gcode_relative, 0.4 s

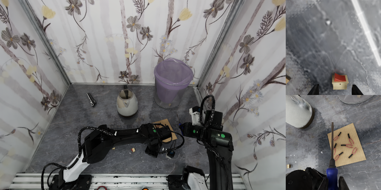R 217 -272 226, 58 38 -72, 5 -90 -44, 14. L 151 -144 33, -9 -18 -98, -89 45 0, 39. Camera -114 -52 864, 65 -2 -76, 0 -100 2

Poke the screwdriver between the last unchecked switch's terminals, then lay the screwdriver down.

T1 G91 G1 X0.0 Y0.0 Z0.0 A0.0 B0.0 C0.0 S0.0
T2 G91 G1 X-0.4 Y0.3 Z-0.7 A0.0 B0.0 C0.0 S39.5
